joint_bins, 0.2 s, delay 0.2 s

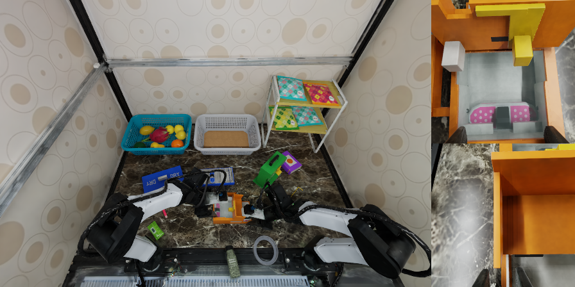R joints 36 75 21 -5 -35 -46, 146 -80 33, -1 71 -70, 100 1 -1, 24. L joints -35 83 40 -25 29 51, 192 67 60, -2 -59 -81, -100 3 0, 65. Camera -122 65 875, 64 0 -77, 0 -100 0

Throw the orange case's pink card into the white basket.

127 129 128 128 127 127 0 128 128 128 128 128 128 180
